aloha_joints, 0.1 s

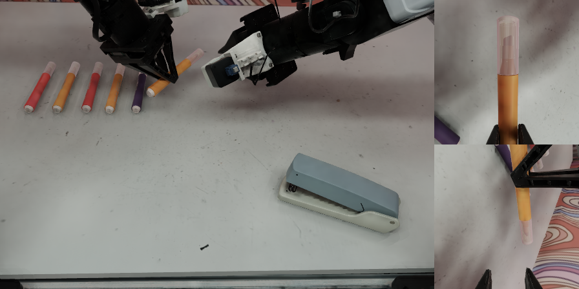R joints 32 97 49 9 -15 -98, 355 -33 94, 51 61 -61, 44 42 79, 31. L joints -26 107 74 -39 23 3, 339 67 74, 9 -47 -88, -55 -76 35, 14. Camera -142 9 411, 70 -4 -71, -2 -100 3
[-0.447, 1.864, 1.290, -0.674, 0.394, 0.046, 0.16, 0.559, 1.690, 0.850, 0.161, -0.256, -1.705, 0.34]

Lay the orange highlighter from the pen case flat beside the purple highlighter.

[-0.506, 1.840, 1.254, -0.626, 0.177, -0.180, 0.00, 0.517, 1.668, 0.823, 0.143, -0.190, -1.704, 0.36]
